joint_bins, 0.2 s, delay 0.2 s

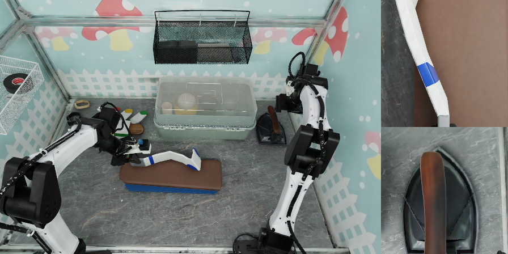R joints -21 128 126 -66 -6 -13, 493 -478 166, 39 -5 -92, -14 -99 0, 67. L joints -16 101 76 -56 31 79, 315 126 118, -3 -53 -85, -99 10 -3, 6. Camera -114 -30 871, 61 -6 -79, -7 -100 2

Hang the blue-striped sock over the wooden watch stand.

128 128 128 128 128 128 180 126 106 95 167 124 128 0
